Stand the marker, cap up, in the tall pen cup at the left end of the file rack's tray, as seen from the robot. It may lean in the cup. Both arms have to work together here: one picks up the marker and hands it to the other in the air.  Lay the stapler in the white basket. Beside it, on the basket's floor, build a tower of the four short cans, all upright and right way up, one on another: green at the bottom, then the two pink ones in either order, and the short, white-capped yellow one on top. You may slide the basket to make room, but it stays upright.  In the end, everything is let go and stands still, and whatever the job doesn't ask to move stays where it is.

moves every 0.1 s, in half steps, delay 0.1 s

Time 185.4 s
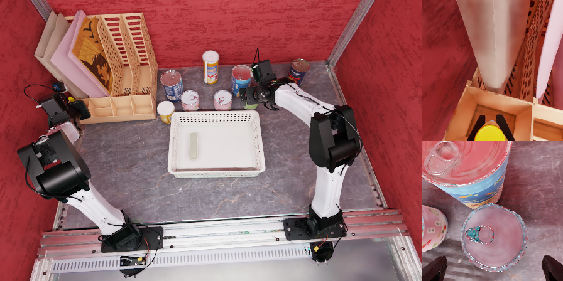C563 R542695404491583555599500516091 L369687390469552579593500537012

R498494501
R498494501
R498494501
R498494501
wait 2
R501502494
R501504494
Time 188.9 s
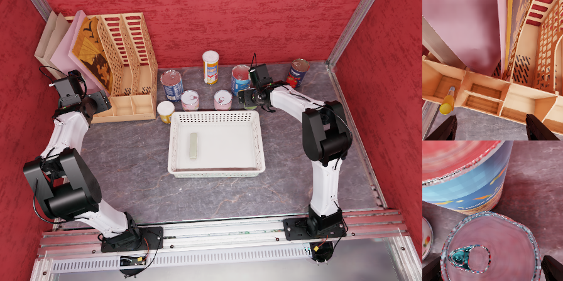C563 R542704408492584554599499515091 L396675385480568570594493534072

R492514523 L559454506502500499509
R492514523 L560454507500500497500
R492514523 L570456510500500497500
R493514520 L558458511502502499500
R493510518 L558470511499502498500
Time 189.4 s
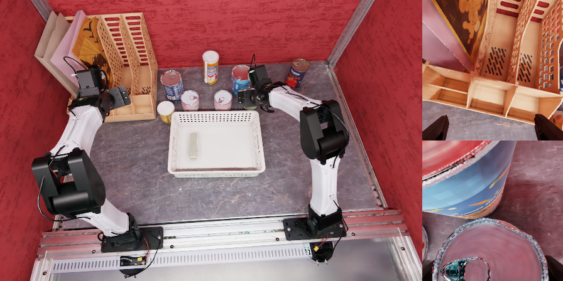C563 R542706409492584554599499515091 L412673388485572568595492530085

R493506518 L558480511497500500500
R492504516 L569486516494502499500
R494504515 L558490514
R494504512 L555496514494500499500
R498502507 L555498514493500500500
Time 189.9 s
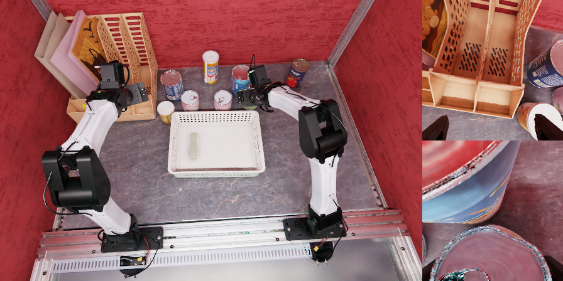C563 R541707411492583555599499516091 L427673390489574566597492525085

R496500505 L567498520494500502500
L556496515
L557500512496500501500
L554500515494498502500
L564502522494498502500
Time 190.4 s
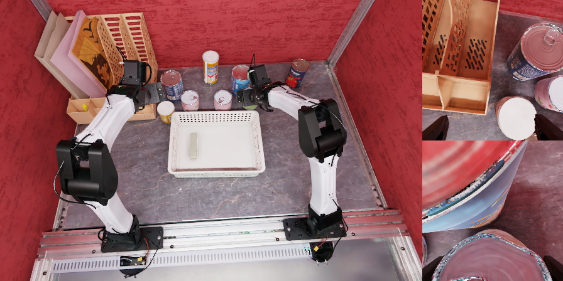C563 R541707412491583556599500516091 L441677393492578562597493521085

L552500516
L556506511495498504500
L554508512495498504500
L563510520496498505500
L552506516
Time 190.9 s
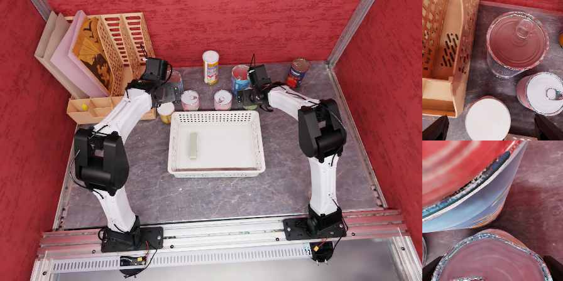C563 R541707412491583555599500516091 L455681397492580559598495519085

L552512513496496505500
L547512512496496505500
L548512517498494507500
L545512514496496505500
L526504508498496504500
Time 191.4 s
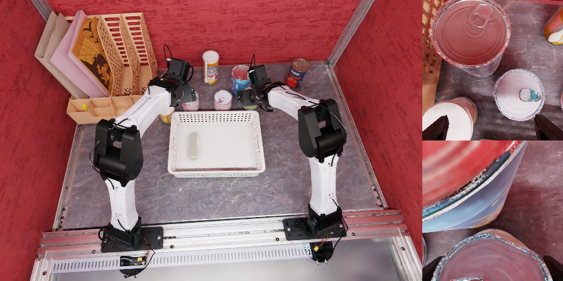C563 R541707412491583555599500516091 L469687399492582556598498517085

L515500506499494506500
L509498506499494506500
L513498510501494504500
L515500506
L511498504
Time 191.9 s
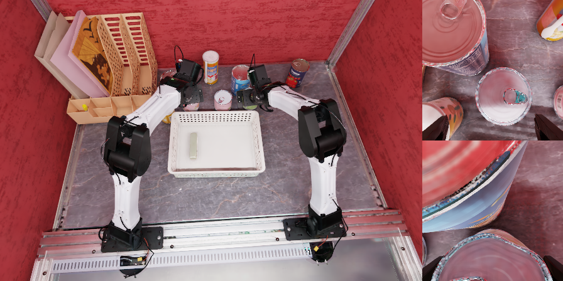C563 R541707412491583555599500516091 L474690400491583555598499518085

L508496507499496506500
L507494510
L509496508
L504498502
L498494501
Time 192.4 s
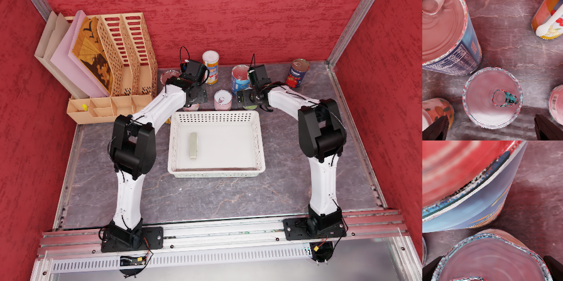C563 R541707412491583555599500516091 L478691401490583555598500518085

L495490504
L494486505
L494488505
L492490503
L494492502
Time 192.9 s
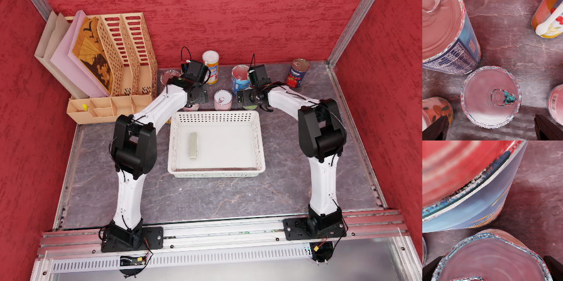C563 R541707412491583555599500516091 L478691401489583554598501519085

L496496501
L496496501
L498498501
hold
hold
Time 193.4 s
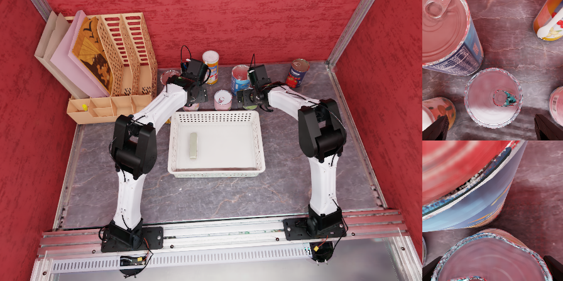C563 R541707412491583555599500516091 L477690402487583555598502519085

hold
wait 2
R500500500500500500460
R502500499500500500460
R502498499500500500467
R502498499500500500467
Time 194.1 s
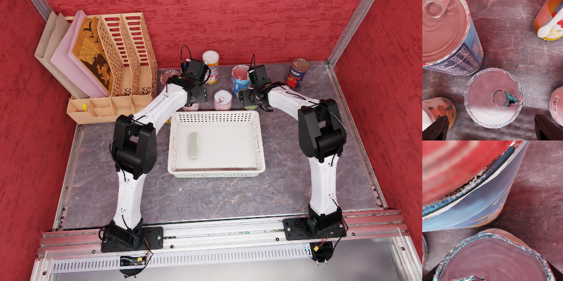C563 R541707412490583555599500516074 L477690402487583554598502519085

R503470498500500500467 L500504503
R504440495 L499508506
R504440495 L501508504
R502414493 L500514507
R500388493510500503490 L500518513
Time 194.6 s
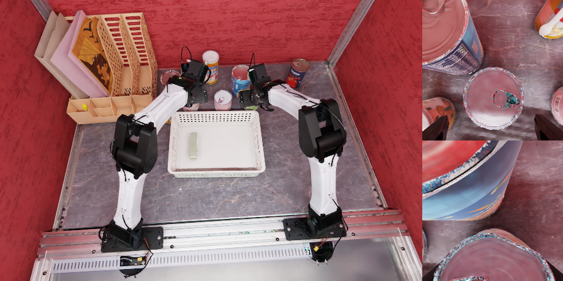C563 R541707410492586551599500516074 L477692401487583554598503519085

R494360489512498503490 L499520516
R488336487516496505490 L500524517
R487348500520498507490 L500516513
R484348495523496508490 L498514514
R485384496519496506490 L497508512
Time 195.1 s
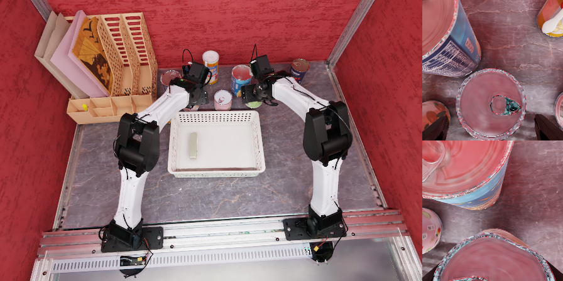C563 R542695406493587549599499516074 L478695403487584553598503519085

R477386482516494505490 L495510514
R466376475516490505490 L495514514
R458358467518488507490 L494518515
R465364476520490507490 L494514512
R476378488522492509490 L496510511
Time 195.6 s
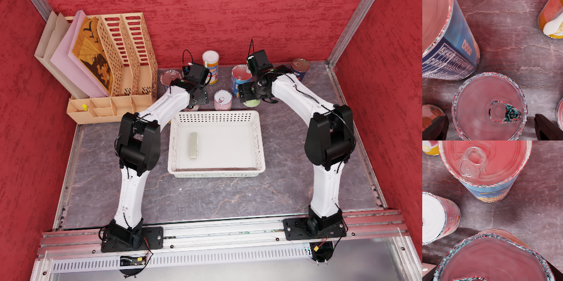C563 R537687401491588547598499521074 L478697404487583554598503520085

R473396478519490508490 L496508511
R460404460516486505490 L495510514
R446398445516482505490 L495516514
R450400453518484507490 L495514514
R452412449519484508490 L495512514
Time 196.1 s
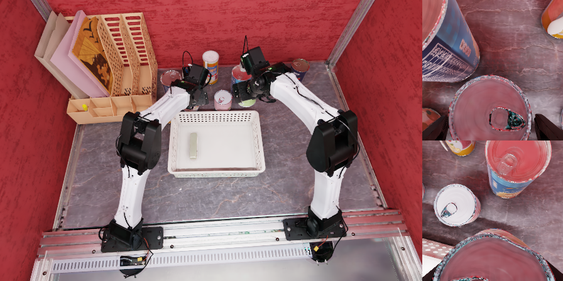C563 R530678394487587547596499528074 L477699405487583554598503520085

R456432445517484510490 L497512512
R454448435516482508490 L496514515
R457450450516484508490 L498512514
R451456454518484511490 L497514512
R450464457520484513490 L498512514
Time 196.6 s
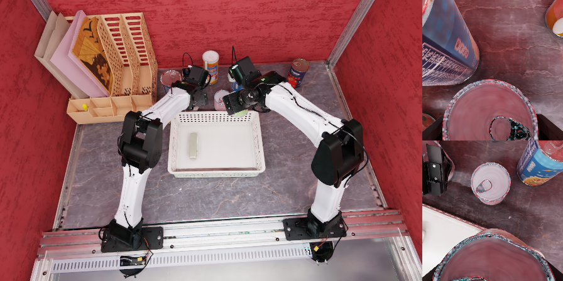C563 R522677381482588544592499539074 L477702406486583554598503520085

R450474447520482513490 L496512515503506498500
R456468461518484514490 L498510514
R455472466519484516490 L498506511
R456480471520486517490 L498506507
R452492463520484517490 L498508504
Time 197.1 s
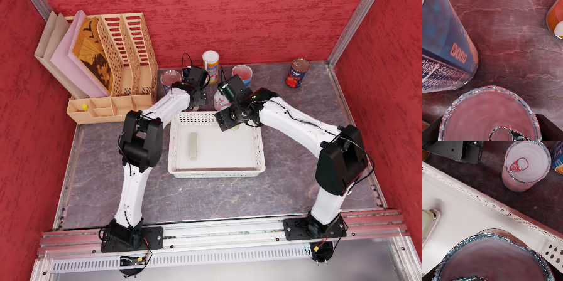C563 R515684369478589541587499549074 L477703407487583555598503520085

R456486471519486516490 L498508504
R457492480520488517490 L497508502
R462494489522490519490 L497510500
R466500491522492519490 L499510496
R464496492520492517490 L499508496
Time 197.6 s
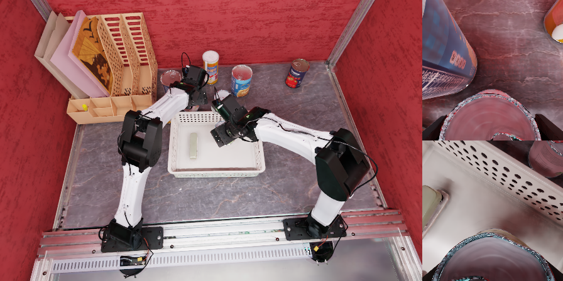C563 R511695360475589539583499556074 L477703408489582556598501518085

R465474504519494518490 L500504497
R470470513520496520490
R475474516519498518490
R480484513516498515490
R480484510515498514490
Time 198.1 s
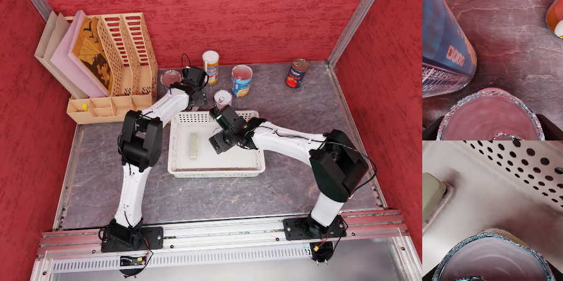C563 R509700358472587540581499558074 L476704408489583555598502518085

R478482511515498514490
R477486510514498512490
R480488510513498510490
R480490510511498512490
R483492510510500510490
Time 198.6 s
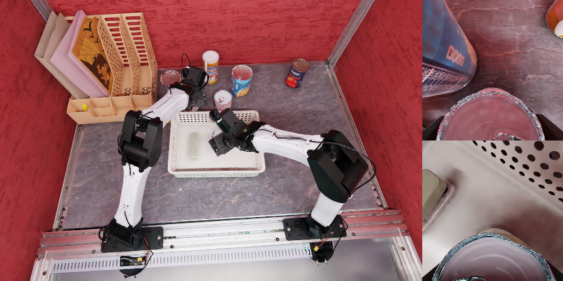C563 R508702358470586541581500559074 L476704408489583555598502518085

R484490509510500510490
R484484509510500510490
R484480509510500510490
R483478510510500510490
R484478509510500510490
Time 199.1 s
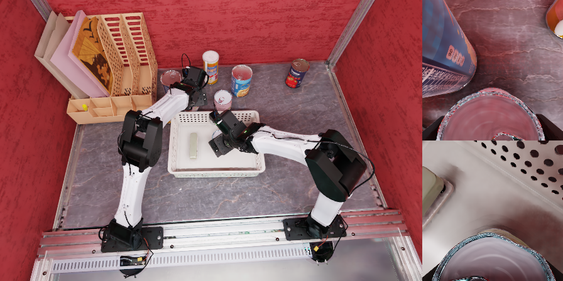C563 R508704358470586542581500559074 L476704408489583555598502518085

R487480510509500508490
R492482509506500505490
R495484506505500504490
R498484504
R498486504
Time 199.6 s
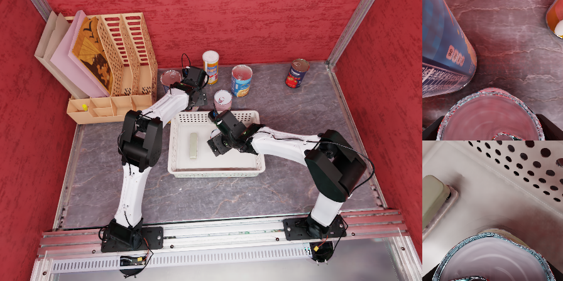C563 R506703358467584544580500560074 L476704408489583555598502518085

R500488503
R500488503
R500488503
R500490503
R500494500
hold
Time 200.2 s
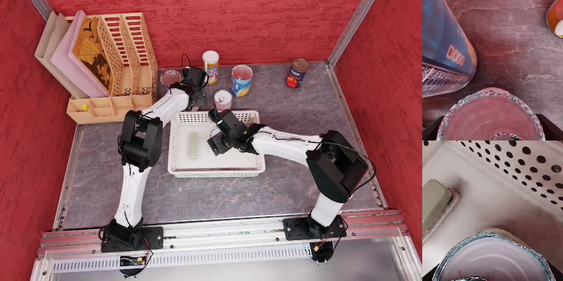C563 R506702359467583545580500560074 L476704408489583555598502518085

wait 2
R501506502
R504512505
R505518506
R505522506
R504530505
R506534501
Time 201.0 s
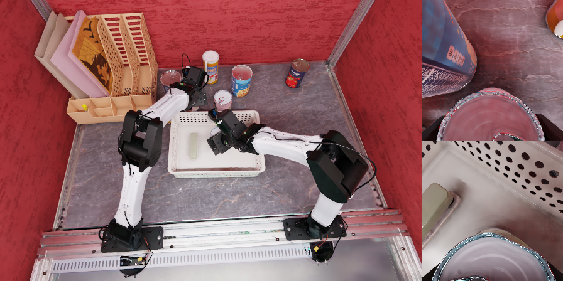C563 R505701359466582546580501559074 L476704408489583555598502518085

R506534501
R506532501
R506532501
R507532500
R507532500496500495490
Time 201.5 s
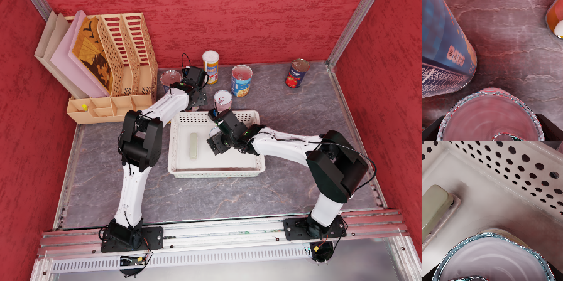C563 R505701360465581546580501560074 L477704408489583555598502518085

R509532498496500495490
R507526500
R506514501
hold
R498496501
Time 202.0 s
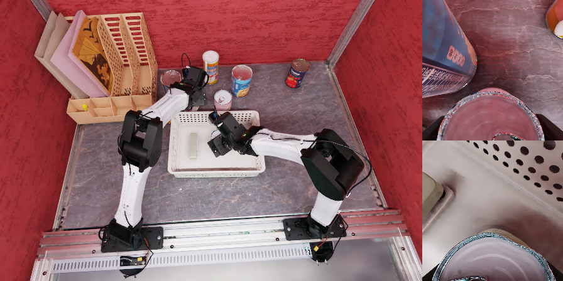C563 R506706359467583545580500560074 L476704408489583555598502518085

R498496501
hold
hold
R499498498498500501518 L500500500500500500460
R499498498498500501518 L500500500500500500460
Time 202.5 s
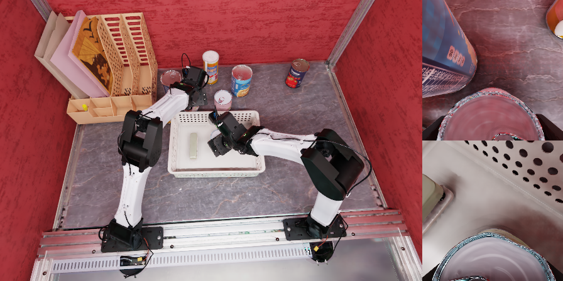C563 R506706359467583545580500560075 L476704408489583555598502518079

R499498498500500500516 L500500500500500500467
R504500495 L500500500500500500466
R509486488 L500500500500500500466
R513472480
R520444470 L502472506
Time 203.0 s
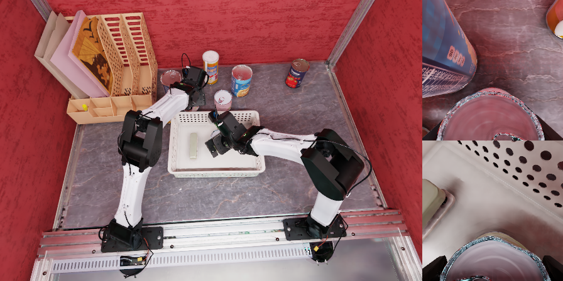C563 R506705360466582546580500560091 L476704408489583555598502518074

R522422463 L503442510
R528424477 L503418508
R530438493496502498500 L505398504503504498490
R536460521495506496500 L510388493503508498490
R544474542495510496500 L517384482503512498490
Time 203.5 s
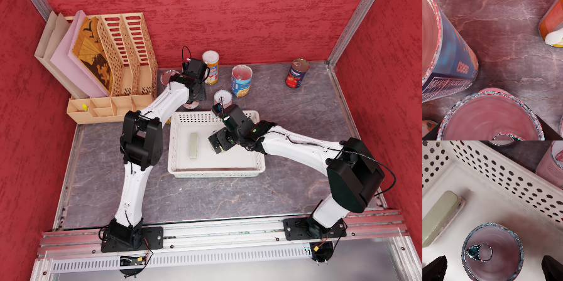C563 R509690359464580548581501559091 L477697409488584553598503518074

R543478550496510495500 L520386477503516498490
R536482558498508497500 L524384469505518496490
R531494562495508496500 L536380461508522494490
R532506566494508495500 L545368454510526493490
R526518548491506494500 L541368462514522492490
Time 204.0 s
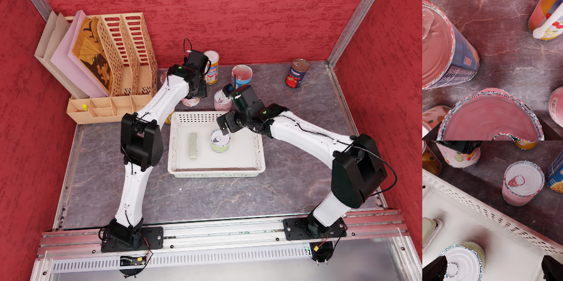C563 R516682373468577554586501551091 L479689405489587548599506511074

R525520546492504496500 L544364459517524490490
R522518553493504498500 L546370451517524490490
R526516568493506498500 L547376440516528488490
R522518556495504496500 L542396446513524490490
R522522553495504496500 L543414438513526490490
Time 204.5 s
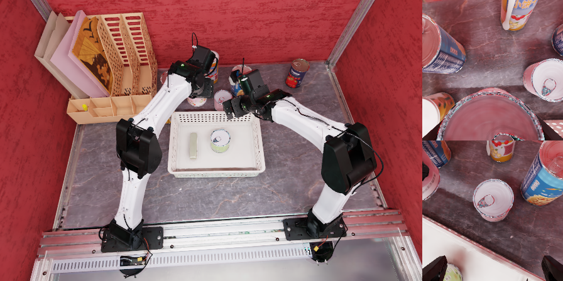C563 R523681388471577557590501544091 L487677397497587550600505497074

R522528553493502498500 L544428435511526492490
R523530568494504499500 L547434422511530492490
R521530554493502498500 L545426444516526488490
R518534544493502498500 L547428442519528486490
R510534537493500498500 L547434442520528483490
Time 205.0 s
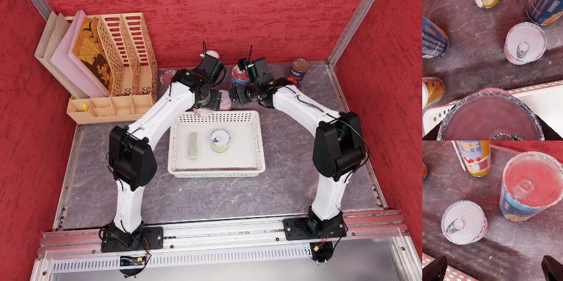C563 R528683401474576560592500539091 L494675383503588547598506482074

R512536543494500499500 L549446431518530484490
R511536532494500499500 L544444449518526484490
R506532515493498498500 L546452451520526483490
R497524502494496499500 L543460448520528483490
R490518497494496499500 L540470437518530484490
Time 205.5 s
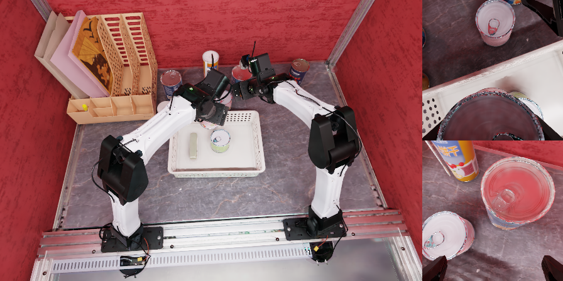C563 R532685408476576560593500537091 L500676370510588545595505468074

R490518497494496499500 L540462453517526482490
R490518497494496499500 L541460464520522480490
R492518496 L535462476520520480490
R496518495 L528468474518518481490
R499512496 L529466476516518481490
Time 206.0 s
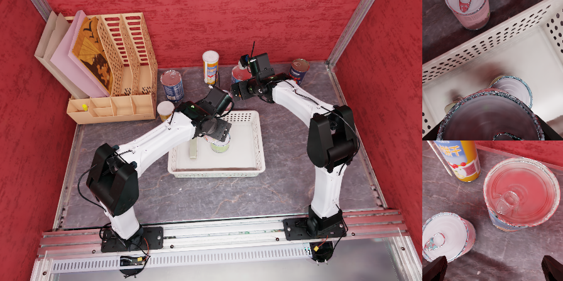C563 R531687408475577559592500538091 L503682360516589544590505456074

R499506496 L528460484517516480490
L527456492517512480490
L524456499518510481490
L524458502517510482490
L521462502517510482490
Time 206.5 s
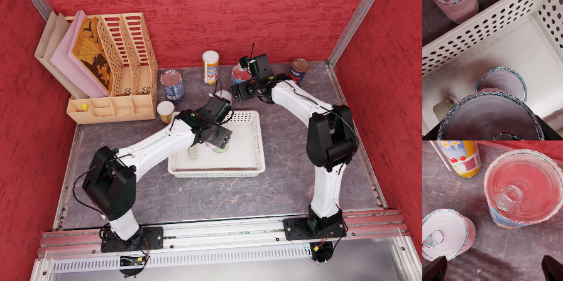C563 R531688408475578558592501539091 L504685356519588543588504452074

L521464502514510482490
L518464501514508482490
L520456503514508482490
L518452504515506484490
L518450504515506484490
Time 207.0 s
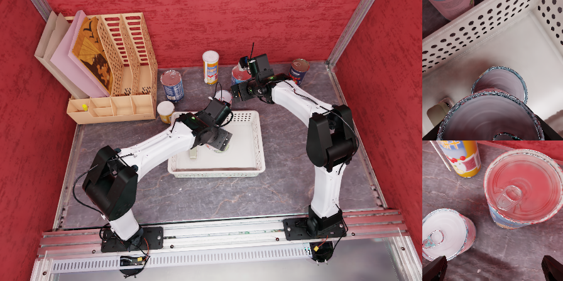C563 R531688407475578558592501539091 L505688356521588543587504450074

L517450502515506484490
L517450502515506484490
L517450502514506485490
L515452504512504486490
L514462505509504488490
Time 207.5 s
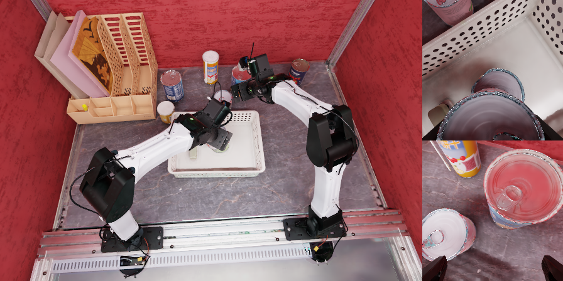C563 R531688407475578558592501539091 L506685356524586545586503449074

L510480503505502494490
L506496501
hold
hold
L498504501
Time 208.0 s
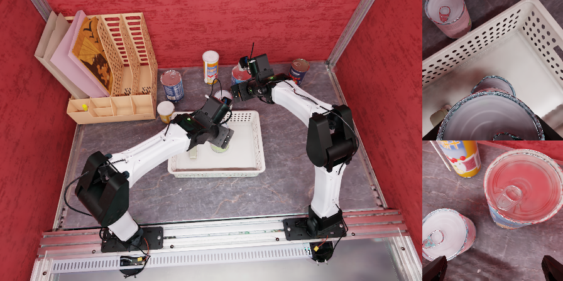C563 R531688407475578558592501539091 L507681356528583548585501448074

L498504501
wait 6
L504510509
L509518516
L510518517
L513522520
L513518520
L514514522
L514508519
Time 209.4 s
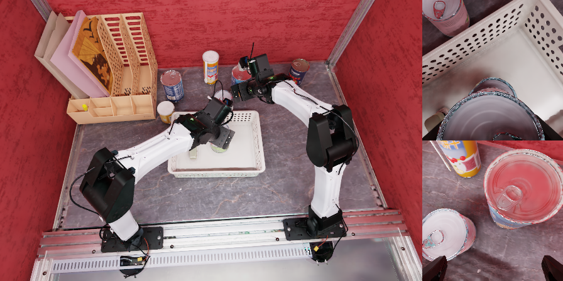C563 R531688407475578558592501539091 L508685358527584547585502448074

L513508518
L512510516
L511514514
L510512513
L507512510
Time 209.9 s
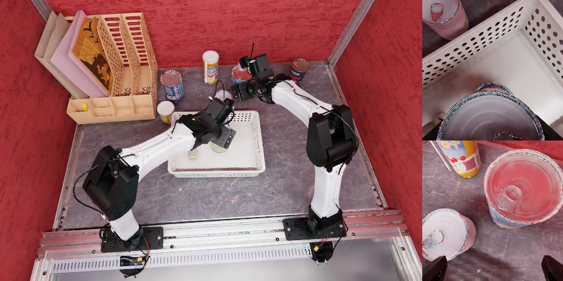C563 R531688407475578558592501539091 L509686359528583548585501448074

L503512508
L503512508
L503512508
L502510506
L501504504
